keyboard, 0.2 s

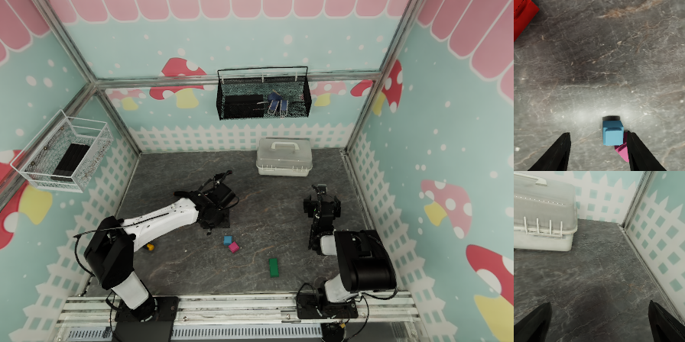R 260 792 477, 27 32 91, 96 -21 -21, 92. L -156 806 379, 4 97 25, 100 -5 0, 52. Camera 898, -1 79 62, 100 1 0

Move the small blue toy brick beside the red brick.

L> d16 f3 s9 k5 x1
